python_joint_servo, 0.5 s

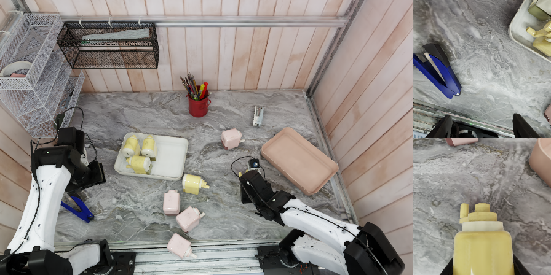R joints 37 61 23 -17 22 28, 237 -201 52, 64 4 -76, 5 -100 -1, 48. L joints 5 68 65 -76 -2 -15, 217 330 168, 17 6 -98, 34 -94 0, 66. Camera -125 -12 932, 55 -3 -83, -4 -100 1
right.servo_j([0.652, 1.056, 0.394, -0.305, 0.388, 0.485])
right.gripper.move(0.048)
left.servo_j([0.082, 1.186, 1.133, -1.328, -0.038, -0.255])
left.gripper.move(0.066)

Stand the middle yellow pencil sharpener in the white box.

right.servo_j([0.559, 1.090, 0.695, -0.487, 0.161, 0.176])
right.gripper.move(0.004)
left.gripper.move(0.067)
